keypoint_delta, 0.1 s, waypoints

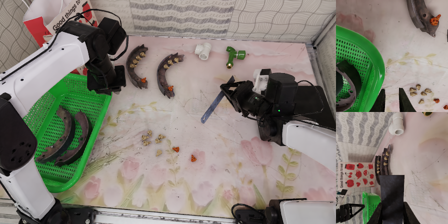R 175 589 376, -55 46 70, 46 87 -20, 26. L -181 582 371, -1 100 9, 99 0 14, 19. Camera 711, -1 89 45, 100 2 0

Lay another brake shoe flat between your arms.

R499500499513524496489479507 L623533581510487554495490555
